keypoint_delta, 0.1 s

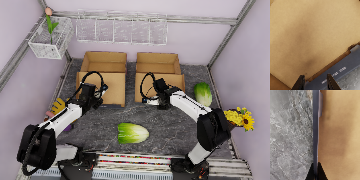R 176 823 444, 1 95 32, 3 -32 95, 5. L -213 803 471, 10 76 64, 73 38 -56, 37. Camera 908, 2 83 55, 100 -2 0

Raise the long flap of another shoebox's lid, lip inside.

R505466474499505471499514463 L501503498494513478515515486
